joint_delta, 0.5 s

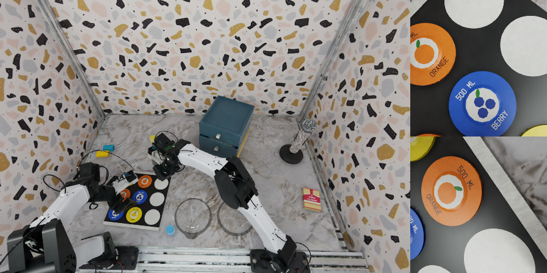R joints 51 139 120 -49 -20 9, 305 163 53, -4 48 -88, 71 -60 -36, 0. L joints 15 66 31 -41 31 66, 218 274 61, 34 -46 -82, -80 -60 0, 87. Camera -139 -43 866, 64 1 -77, 2 -100 0

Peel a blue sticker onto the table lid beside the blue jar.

R501514461554502503500 L431556456631481425499
